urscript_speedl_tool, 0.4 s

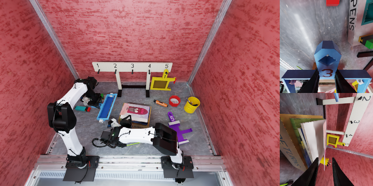R -67 705 354, 23 31 92, 4 -95 31, 30. L -308 748 486, 17 99 -2, 16 -1 99, 34. Camera 881, 0 77 63, 100 0 0

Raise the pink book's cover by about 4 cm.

speedl(in_tool([0.000, -0.002, 0.002, 0.00, 0.00, 0.00]), a=5) # right
rq_move(173) # right
speedl(in_tool([0.000, 0.000, 0.000, 0.00, 0.00, 0.00]), a=5) # left
rq_move(255) # left
